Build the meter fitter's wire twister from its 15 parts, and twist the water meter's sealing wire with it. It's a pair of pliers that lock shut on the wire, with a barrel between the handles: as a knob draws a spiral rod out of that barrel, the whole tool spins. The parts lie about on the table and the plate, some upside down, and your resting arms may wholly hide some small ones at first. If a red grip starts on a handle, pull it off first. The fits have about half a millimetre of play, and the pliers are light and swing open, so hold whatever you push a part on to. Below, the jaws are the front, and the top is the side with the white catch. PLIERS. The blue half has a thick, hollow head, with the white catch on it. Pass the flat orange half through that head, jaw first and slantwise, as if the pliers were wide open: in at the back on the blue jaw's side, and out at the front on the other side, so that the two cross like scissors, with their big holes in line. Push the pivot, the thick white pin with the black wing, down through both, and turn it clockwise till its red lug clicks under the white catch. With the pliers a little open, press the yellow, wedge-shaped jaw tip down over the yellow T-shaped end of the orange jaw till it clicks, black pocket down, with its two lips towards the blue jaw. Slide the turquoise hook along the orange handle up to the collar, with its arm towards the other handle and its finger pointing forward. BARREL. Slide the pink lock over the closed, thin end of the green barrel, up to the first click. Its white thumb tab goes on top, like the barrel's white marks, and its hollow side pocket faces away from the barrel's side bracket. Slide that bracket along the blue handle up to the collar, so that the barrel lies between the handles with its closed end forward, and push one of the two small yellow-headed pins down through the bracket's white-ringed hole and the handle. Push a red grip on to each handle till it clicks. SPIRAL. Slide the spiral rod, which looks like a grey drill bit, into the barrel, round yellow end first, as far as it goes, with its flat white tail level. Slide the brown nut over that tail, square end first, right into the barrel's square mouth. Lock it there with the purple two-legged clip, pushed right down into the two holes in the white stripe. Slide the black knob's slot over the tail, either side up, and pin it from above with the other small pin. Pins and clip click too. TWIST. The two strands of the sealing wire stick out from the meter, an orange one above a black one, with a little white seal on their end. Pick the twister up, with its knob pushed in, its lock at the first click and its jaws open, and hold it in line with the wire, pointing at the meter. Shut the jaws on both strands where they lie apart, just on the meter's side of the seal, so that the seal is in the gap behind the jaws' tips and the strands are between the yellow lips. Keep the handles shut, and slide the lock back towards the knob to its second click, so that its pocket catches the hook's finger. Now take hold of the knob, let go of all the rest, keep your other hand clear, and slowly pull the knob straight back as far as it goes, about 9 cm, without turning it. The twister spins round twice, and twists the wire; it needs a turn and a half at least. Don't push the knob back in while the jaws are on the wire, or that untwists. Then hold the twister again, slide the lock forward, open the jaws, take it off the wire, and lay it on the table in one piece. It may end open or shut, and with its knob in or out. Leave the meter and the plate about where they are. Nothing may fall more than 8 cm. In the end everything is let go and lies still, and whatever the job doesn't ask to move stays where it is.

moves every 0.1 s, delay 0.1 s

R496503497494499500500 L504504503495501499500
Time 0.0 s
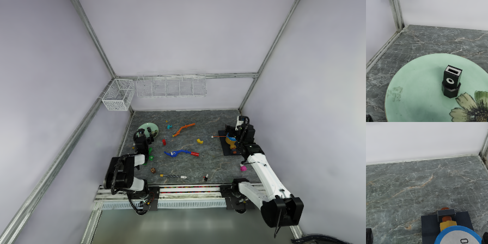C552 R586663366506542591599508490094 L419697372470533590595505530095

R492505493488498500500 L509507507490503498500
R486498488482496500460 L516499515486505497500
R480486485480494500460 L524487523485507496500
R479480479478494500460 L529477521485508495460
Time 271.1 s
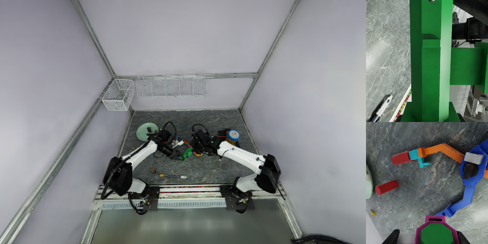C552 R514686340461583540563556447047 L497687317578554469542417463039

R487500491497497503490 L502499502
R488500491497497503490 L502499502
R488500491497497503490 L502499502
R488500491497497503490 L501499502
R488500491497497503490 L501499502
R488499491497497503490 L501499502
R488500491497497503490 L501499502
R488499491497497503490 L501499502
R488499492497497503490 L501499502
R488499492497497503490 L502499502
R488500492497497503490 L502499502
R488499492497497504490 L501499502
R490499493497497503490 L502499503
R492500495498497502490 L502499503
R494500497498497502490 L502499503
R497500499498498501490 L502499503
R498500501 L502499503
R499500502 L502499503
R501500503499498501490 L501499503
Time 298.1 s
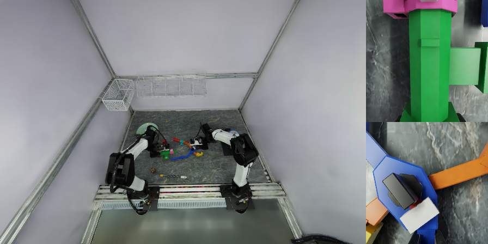C552 R527719353452588494490502599013 L453715338527596504517500401039

R497486503503500502490 L500507495
R497487503503500502490 L500507495
R497490503502500503490 L499506495
R497493503502500502490 L498504497
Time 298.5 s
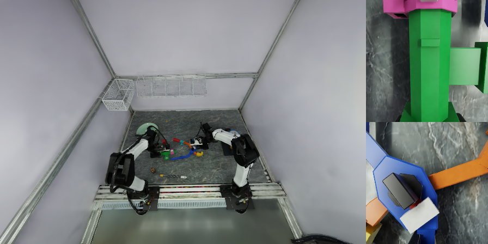C552 R528717353452588494490501599013 L454716337526596504517499401039

R497496503 L498502499
R497496503
R497497503
R497497503
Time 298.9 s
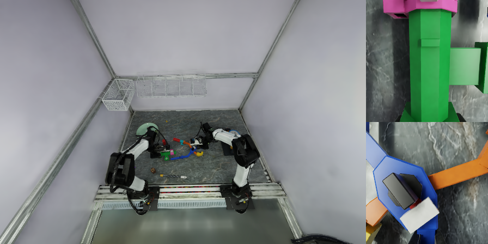C552 R528717353452588494490501599013 L453717337525597504517500401039

R497498503
R498499502
R498499501
hold
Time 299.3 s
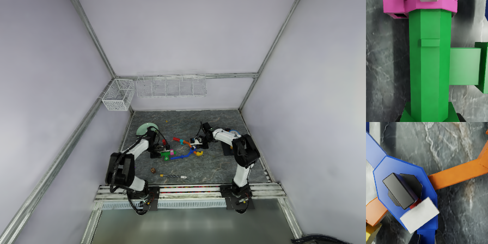C552 R527716353452587496490499599013 L453717337525597504517499401039

hold
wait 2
L502501500
L503502501501500499490
L505503501501500498490
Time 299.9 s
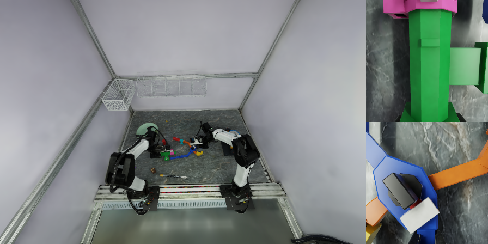C552 R527716354452587496490499599013 L454717337525597504517499401039

L506504502501499497490
L507504503501499497490
L507503502501500497490
L506501502500500497490
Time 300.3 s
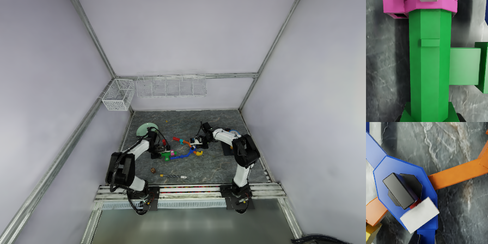C552 R527716353451587496490499599013 L454719337525597504517500401039

L505500502500500497490
L504499502500500497490
L504498502501500497490
L504498502501500497490
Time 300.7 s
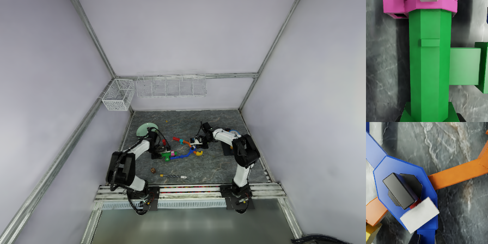C552 R527716353451587496490499599013 L455719337526597504517499401039

L504498502501500497490
L503498502
L502499501
hold
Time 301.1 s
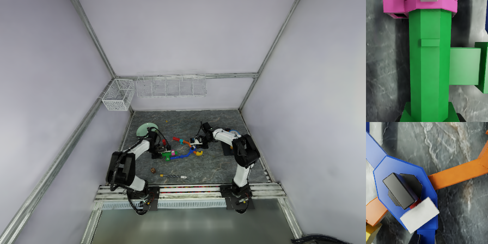C552 R527716353451587496490499599013 L456719337528596504516499401039

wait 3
L499499499
L498498499499499501490
L498497499
L498496499
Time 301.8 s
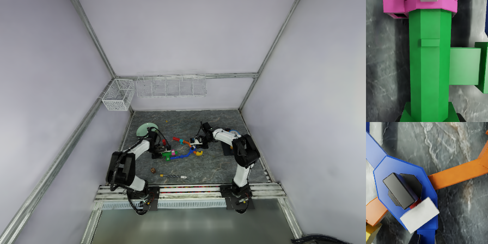C552 R527716353451587496490499599013 L456719337528596504517499401039

L498496500
L498496501
L498496502
L499496502
